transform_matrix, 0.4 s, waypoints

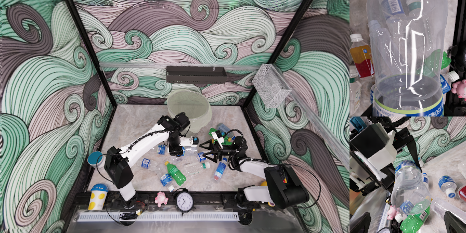R 211 -88 210, 0 100 -1, 86 0 -51, 90. L 212 44 205, -1 -24 -97, -100 -1 1, 61. Camera -142 84 913, 64 -2 -77, 0 -100 2
right matrix: 0.515 0.857 0.001 0.211 0.004 -0.004 1.000 -0.088 0.857 -0.515 -0.005 0.210; gripper: 0.090
left matrix: 0.010 -1.000 -0.008 0.212 -0.970 -0.008 -0.243 0.044 0.243 0.010 -0.970 0.205; gripper: 0.061

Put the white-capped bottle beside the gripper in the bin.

right matrix: 0.509 0.861 -0.004 0.210 0.004 0.002 1.000 -0.031 0.861 -0.509 -0.003 0.204
left matrix: 0.010 -1.000 -0.008 0.212 -0.970 -0.008 -0.244 0.043 0.244 0.010 -0.970 0.205; gripper: 0.020
